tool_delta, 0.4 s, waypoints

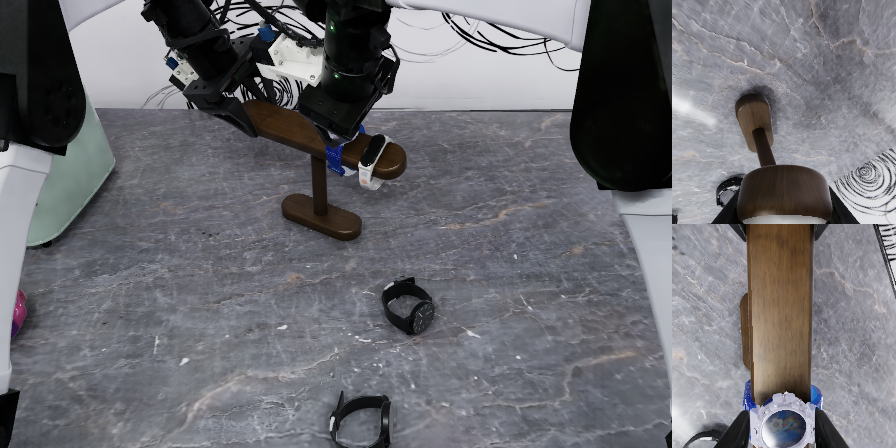R -3 360 600, -10 89 44, 52 -33 79, 42. L -111 391 681, 46 88 9, 51 -35 79, 46. Camera 541, -1 65 76, 100 2 0

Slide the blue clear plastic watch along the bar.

R498497506502499500524 L500500500500500500494
